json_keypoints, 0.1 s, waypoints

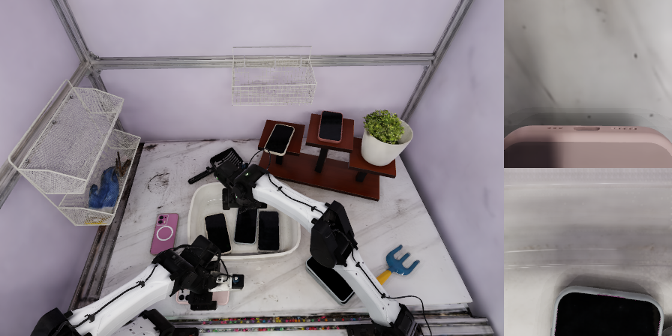R 398 76 71, 38 3 -93, 3 -100 -2, 88. L 123 161 35, 3 -32 -95, -100 5 -5, 75. Camera -116 57 878, 64 -1 -77, -2 -100 0
{"right": {"points": [353.1, 72.9, 181.8, 396.6, 130.3, 71.6, 399.8, 22.1, 69.7]}, "left": {"points": [119.3, 198.4, 148.7, 75.9, 162.8, 32.4, 170.9, 158.3, 37.3]}}

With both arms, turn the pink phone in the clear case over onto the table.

{"right": {"points": [346.5, 69.2, 179.2, 384.2, 124.3, 65.6, 388.6, 15.8, 66.4]}, "left": {"points": [116.8, 202.5, 136.2, 75.1, 169.6, 20.9, 157.6, 166.2, 21.7]}}
